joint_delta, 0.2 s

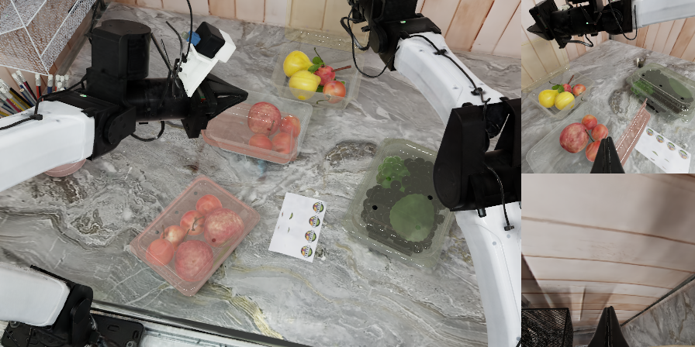R joints 23 154 141 3 2 80, 692 -22 204, 92 34 -19, -11 -23 -97, 0. L joints -10 77 42 7 43 17, 344 125 207, 52 -79 -33, -83 -56 2, 0. Camera -111 6 720, 53 10 -84, 19 -98 1

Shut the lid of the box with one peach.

R502497471510497501500 L499516472554496497500
